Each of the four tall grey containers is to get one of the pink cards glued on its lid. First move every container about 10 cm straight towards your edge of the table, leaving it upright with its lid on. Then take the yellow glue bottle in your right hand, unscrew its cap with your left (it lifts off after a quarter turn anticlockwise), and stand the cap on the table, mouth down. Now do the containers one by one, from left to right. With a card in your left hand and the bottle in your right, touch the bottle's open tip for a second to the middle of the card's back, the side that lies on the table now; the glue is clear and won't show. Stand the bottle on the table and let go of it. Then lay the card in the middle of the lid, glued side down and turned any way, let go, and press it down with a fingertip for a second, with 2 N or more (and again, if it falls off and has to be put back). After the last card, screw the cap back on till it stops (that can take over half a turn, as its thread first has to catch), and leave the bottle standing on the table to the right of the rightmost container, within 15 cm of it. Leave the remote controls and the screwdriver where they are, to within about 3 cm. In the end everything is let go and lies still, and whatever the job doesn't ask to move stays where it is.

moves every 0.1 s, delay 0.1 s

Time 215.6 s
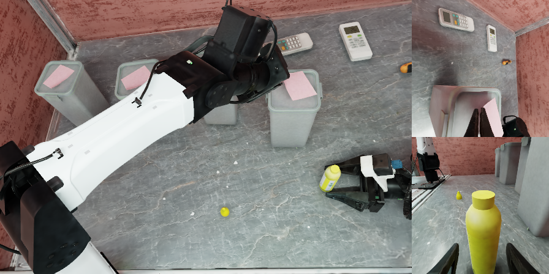C560 R538663308401504514514501599056 L518619351557563553575434497001

L495517503499504495499
L497514499499504497499
L500511497500504499499
L501507495500504500500
L500507495500503500499
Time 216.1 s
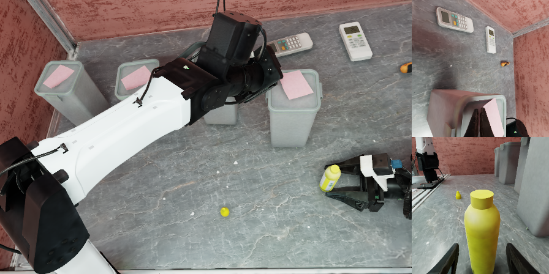C560 R538663308401504515515501599056 L517623353560560553572431496001

L499508495499503501499
L498509495499503501499
L498509494498503501499
L498509495498503501500
L498507496
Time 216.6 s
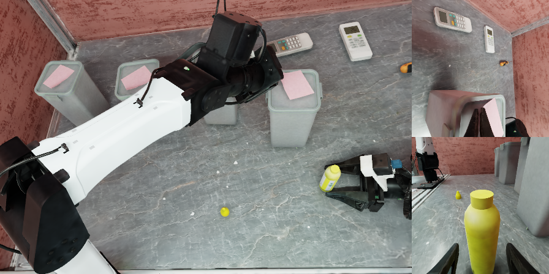C560 R538663308401504515515501599056 L518624353561561551572431496001

L498503497
L498501499500500501514
L498499499500500501513
L496496497500499500509
L494493495501499500500
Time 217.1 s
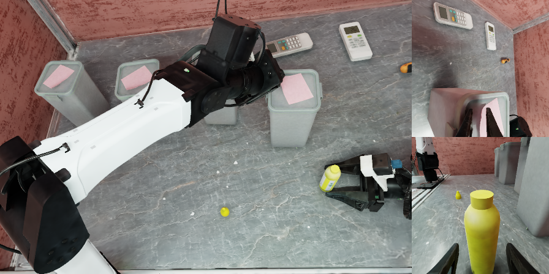C560 R538663308401504515515501599056 L518625352561561550573431495013

L491489493501499499500
L489485492502499498500
L491478494503499497500
L495471496504499496500
L505472495496499497500
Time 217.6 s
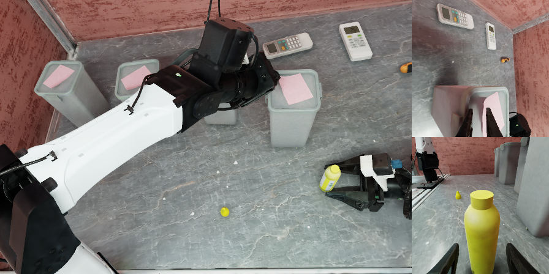C560 R538663308401504515515501599056 L515622350562560551572431494013

L513477493487499498500
L523480490478498499500
L529492487471498500500
L525512481466498504500
L521522477465498506500
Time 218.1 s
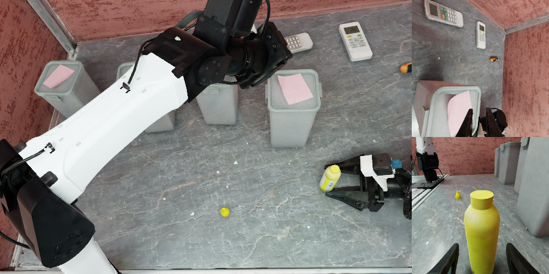C560 R538663308401504515515501599056 L523611351564565541569428507013

L510527478471498507500
L503527481479498506500
L498521483486499505500
L499512488491499503500
L501508492494499502500
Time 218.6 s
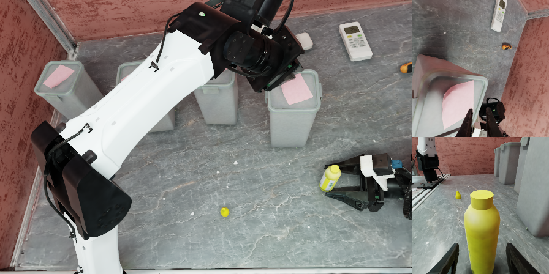C560 R538663308401504515515501599056 L525618348560575527572434523013

L502507493495499502500
L503507494495499502500
L503506494496499502500
L503504496497500501500
L503501497
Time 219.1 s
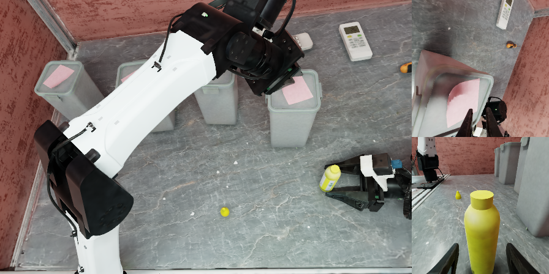C560 R538663308401504515515501599056 L525620347558577524573437526013

L501498499
L501497501
L501498501
hold
hold
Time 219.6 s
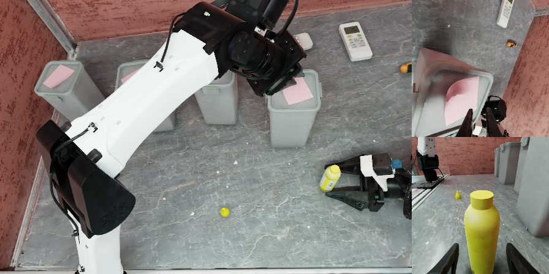C560 R538663308401504515515501599056 L526619347559577524573436526013

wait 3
L499506500499500501500
L499510500498500502500
L499514499497500503500
L499518499497500503500
L499517498497500503500
L498515498497500503500
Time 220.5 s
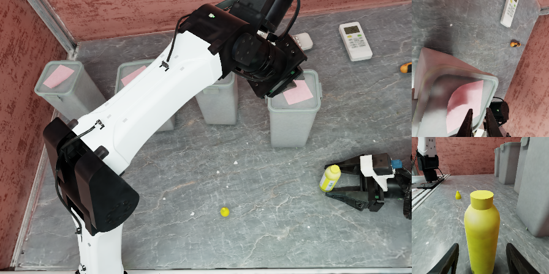C560 R538663308401504515515501599056 L526623347558579523574438527013

L497517497497500503500
L496519497496500504500
L495519496496500504500
L495518496496500503500
L495515496497500503500
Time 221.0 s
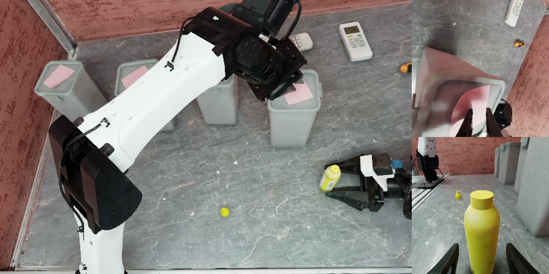C560 R538663308401504515515501599056 L526625347556580521575440529013

L496514496497500503500
L495514495497500503500
L495514495497500504500
L495514495497500504500
L494514495497500504500
L494514496497499504500
L493513496497499504500
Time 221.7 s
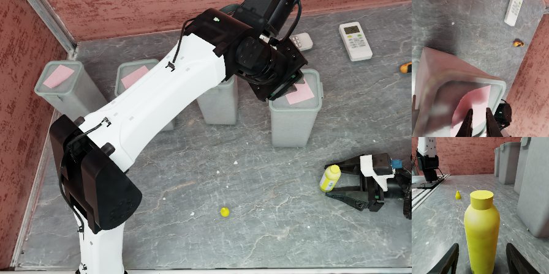C560 R538663308401504515515501599056 L527625347557579521574439528013

L493513495497499504500
L493513495496499504500
L493513495496500505500
L493513495496500505500
L494512495496500505500
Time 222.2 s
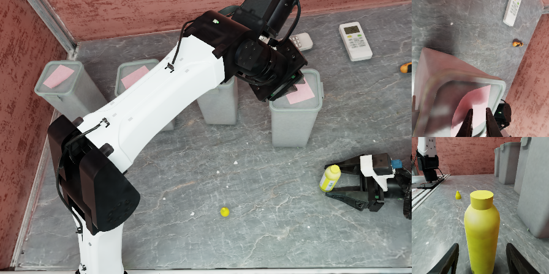C560 R538663308401504515515501599056 L526625347558579522574438528013

L494512495496500504500
L494511495496500504500
L495511495496500504500
L495511495496500504500
L495511495496500504500
L495511495496500504500
L495511495496500504500
L495511495496500504500
L495511495496500504500
L495511495496500504500
L495511495496500504500
L495505496498500503500
L496498497499500502500
L497488497501500500500
L497479498502500498500
L495469497504500497500
L494459496506500495500
L493450494508500494500
L493441494510500491500
L486437479513504492523
L478436465515508492523
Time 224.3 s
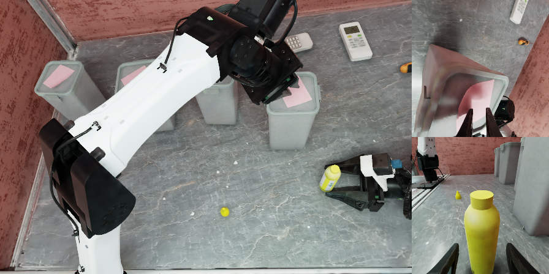C560 R538663308401504515515501599056 L522622343555581520576441529023

L469456452516512498513
L467474449516515502500
L468499455515517507500
L470516463514517510500
L471527470513517512500
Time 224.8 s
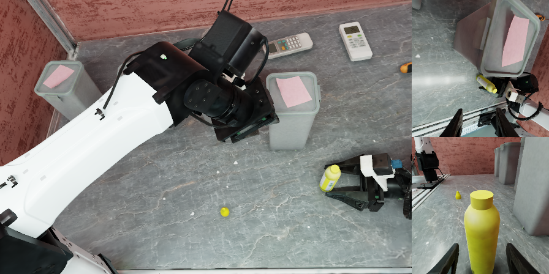C560 R538663308401504515515501599056 L506626319547587514587452513036

L473530474513517512500
L475529477513519511500
L477529479514520509500
L477529479514521508500
L478530479513523507500
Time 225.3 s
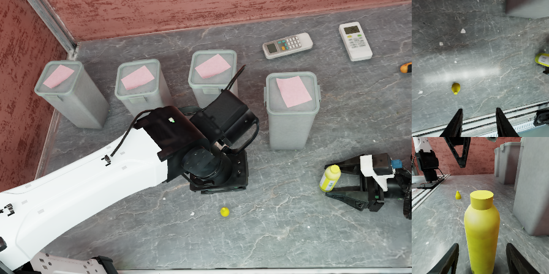C560 R538663308401504515515501599056 L489650300523597505597478490036

L489524490511518505500
L500519500508514503500
L511511511506508500500
L515511514504505500500
L515504513504503498500
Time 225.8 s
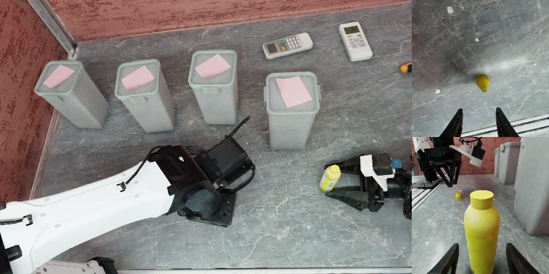C560 R538663308401504515515501599056 L482664293509600501596492474036

L515496513505501496500
L516490513507501493500
L516488513507501493500
L516488513506501493500
L515489512506501493500
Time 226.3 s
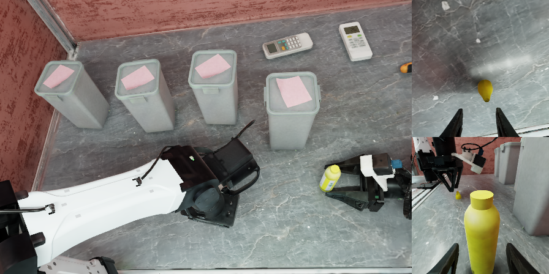C560 R538663308401504515515501599056 L482666293507600501596494473036

L515489512506501494500
L513489510505500494500
L510490508504500495500
L506493504502500497500
L502496502
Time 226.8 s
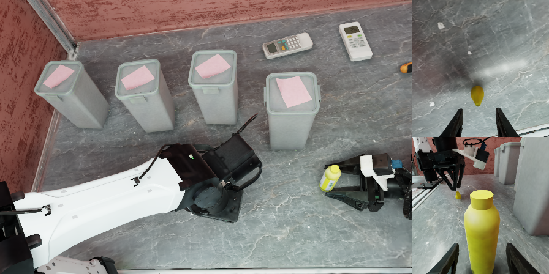C560 R538663308401504515515501599056 L485663296512599505595490472036

hold
hold
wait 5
L498504500499499502500
L498508501498499503500
L498513501497499505500
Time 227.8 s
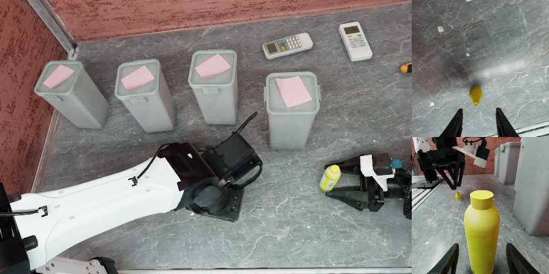C560 R538663308401504515515501599056 L485663296512599505595490471036

L497519501495498506500
L496522501495498508500
L496523500494499508500
L497519501496499506500
L497515501496499505500
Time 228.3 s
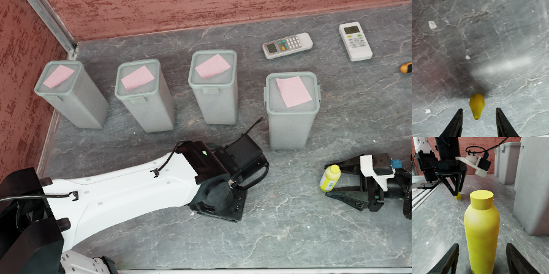C560 R538663308401504515515501599056 L485669296504600500596496472036

L498510501498499503500
L498508502498498502500
L498506501
L498506501
L498506501
L498506501
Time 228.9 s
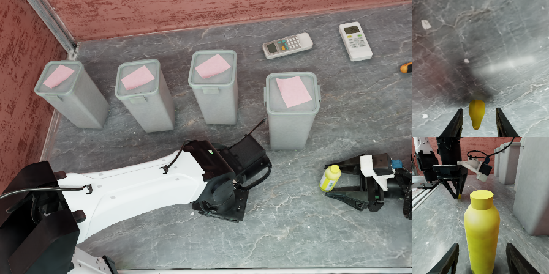C560 R538663308401504515515501599056 L485670296503600499596497472036

L498505501
L499503500
hold
hold
hold
R500500500500500500460 L500500499500500500472
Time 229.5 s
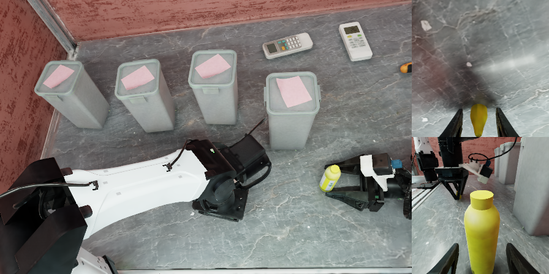C560 R538663308401504515515501599056 L485672297502600499596497473036

R500500500500500500460 L500500499500500500472
R500500500500500500477 L500500499500500500486
R500500500500500500487 L499501499500500500490
R500500500500501500487 L500493499500500501490
R500500500500500500487 L500485499500500501490
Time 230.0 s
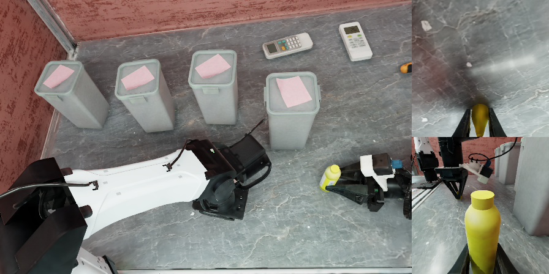C560 R538663308401504515515501599029 L485672297502600499596497473019

R500493500 L498468501501491499490
R500487500 L495455502503481496490
R489479498508504492490 L495441505507466490490
R478476496515508484490 L497434509509455485490
R466484496518515478490 L506429511509449480490
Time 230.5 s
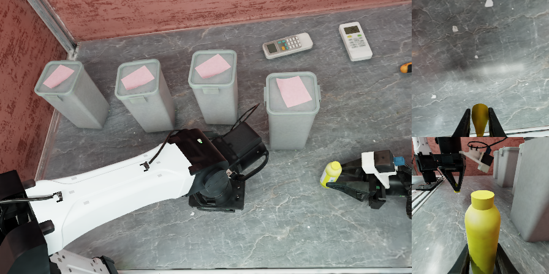C560 R535656307402508517516493598029 L486656299511599506599489498019

R463495502520521475490 L514427512508447476490
R469505510516529479490 L523427507503449472490
R477504518515535482490 L529426500500452468490
R485496524515539488490 L531438490495461470490
R489486526516541494490 L532448483491468472490
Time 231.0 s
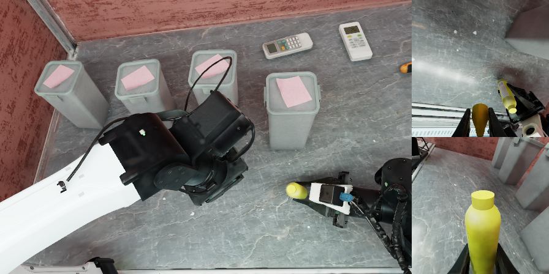C560 R517658300412530536527469591029 L494628302536590524575457551019

R492477526516543500490 L524474489491479482490
R494471524516543504490 L518492495493487491490
R497467522515541508490 L513503501496493497490
R501466520513539510490 L513506503498497500490
R504464521511530512490 L511502503
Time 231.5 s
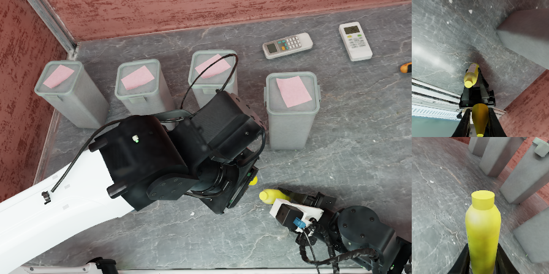C560 R509658299432530566551455573029 L499626300539589522560457568019

R504462521510522513490 L509495503501500497490
R504463518509515513490 L507491502502501496490
R500463513509510514490 L507490502502501496490
R496461510509506514490 L507491501502501496490
R493460507509504515490 L507492500502501496490
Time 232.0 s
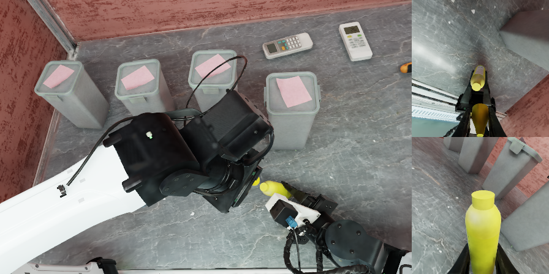C560 R510654302441525577562453563029 L500626301538590522560458568019

R493462507508504514490 L506494500502501497490
R493465507508503513490 L504495500501501498490
R494468508507504512490 L502496500
R495470508507504511490 L501497500
R495470507507504511490
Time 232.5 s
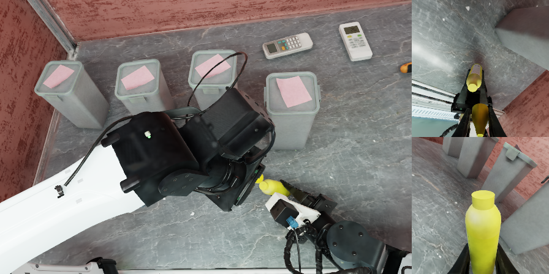C560 R510652302441523577563454562029 L501625301541588523559456567019

R495471507506503511490
R496473506506503510490
R498479505505502508490
R499487503503501505490
R500494501501500503490
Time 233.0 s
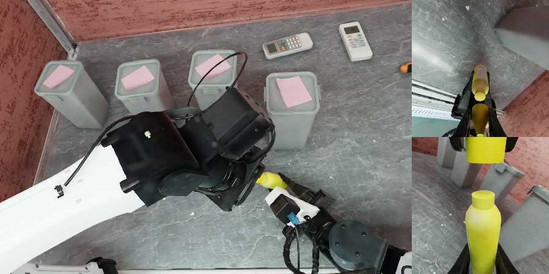C560 R509645303442513580569456558029 L501625301541588523559456567019

R500498500
hold
hold
hold
R500502500
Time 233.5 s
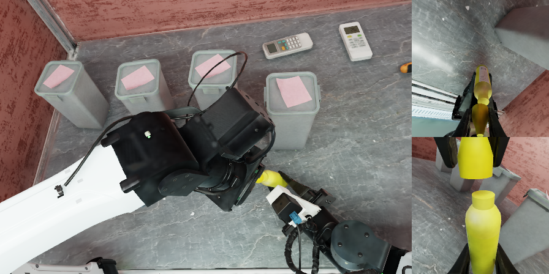C560 R509644303441512580570457557029 L501625301541588523559455567019

R499502499
R499502499
R499502499
R500502500
R500502499
R500502499 L501501501
R500503499 L502502501
R500503500 L503504502
R500503500 L505505503499500501490
R500503500 L506507503
R500502500 L507509504499500503490
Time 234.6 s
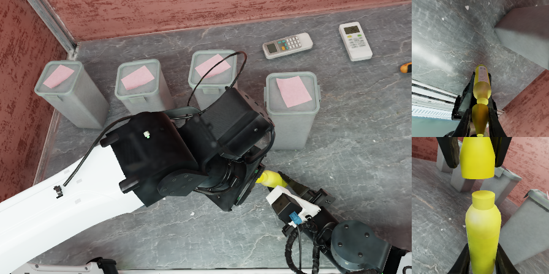C560 R508644303441512580569457558029 L502625301541588523559455567019

L507511504499500503490
L506512504498500503490
L505511503499500503490
L505510503499500503490
L504509503
